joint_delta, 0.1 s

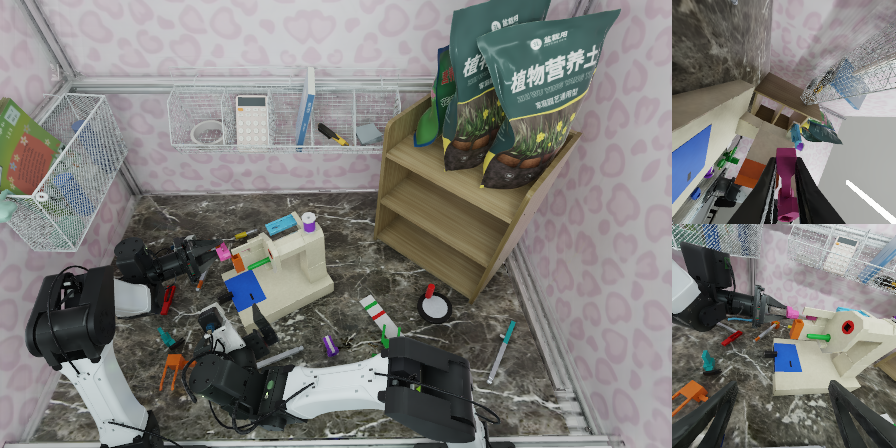R joints 81 110 72 10 57 13, 220 152 175, 90 33 -27, 39 -90 20, 94. L joints 11 113 47 60 72 -110, 428 225 144, 49 -87 -3, 40 19 90, 17. Camera -122 -55 879, 64 0 -77, -1 -100 -1

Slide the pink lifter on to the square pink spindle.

R500500500500500501500 L489509516539484504483
